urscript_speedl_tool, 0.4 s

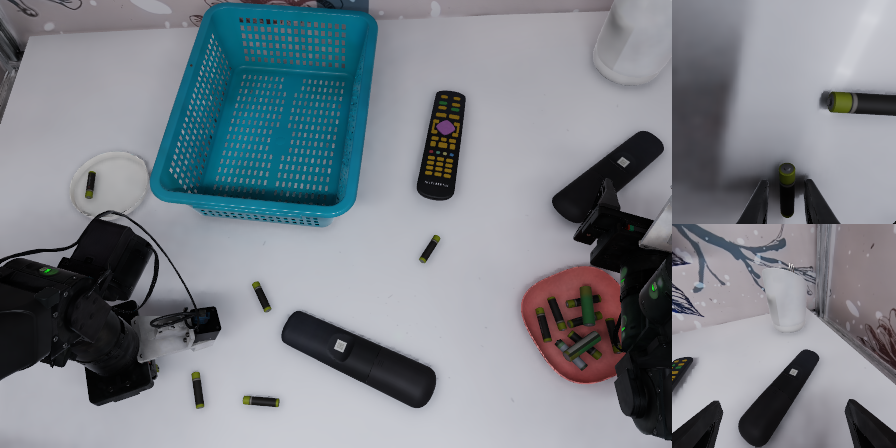R 339 597 344, 26 16 95, 96 10 -28, 87. L -264 707 181, 0 100 0, 32 0 -95, 23. Camera 724, -3 88 47, 100 3 0

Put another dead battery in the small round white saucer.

speedl(in_tool([0.000, 0.000, 0.000, 0.00, 0.00, 0.00]), a=5) # right
rq_move(0) # right
speedl(in_tool([0.002, 0.000, -0.001, 0.00, 0.00, 0.00]), a=5) # left
rq_move(189) # left
